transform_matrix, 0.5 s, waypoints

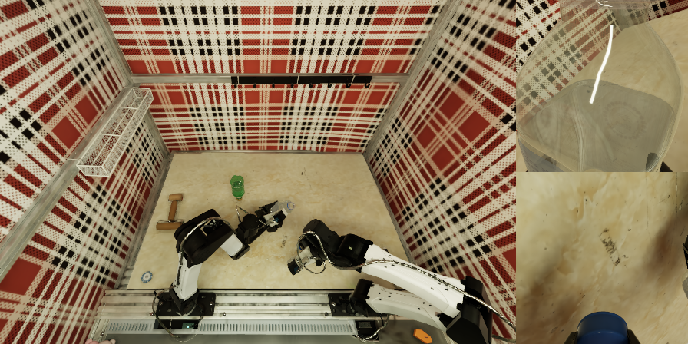R 171 -115 111, 40 31 -87, 66 56 50, 31. L 328 -36 106, 70 -71 -9, -64 -56 -52, 58. Camera -110 53 883, 63 0 -77, 0 -100 0
right matrix: -0.640 0.659 0.395 0.171 0.768 0.561 0.309 -0.115 -0.018 0.501 -0.865 0.111; gripper: 0.031
left matrix: -0.316 -0.641 0.699 0.328 -0.422 -0.565 -0.709 -0.036 0.849 -0.520 -0.092 0.106; gripper: 0.058

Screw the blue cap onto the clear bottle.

right matrix: -0.747 0.281 0.603 0.198 0.644 0.530 0.551 -0.086 -0.165 0.800 -0.577 0.173; gripper: 0.000
left matrix: -0.538 -0.412 0.735 0.312 -0.630 -0.382 -0.676 0.009 0.560 -0.827 -0.054 0.144; gripper: 0.017
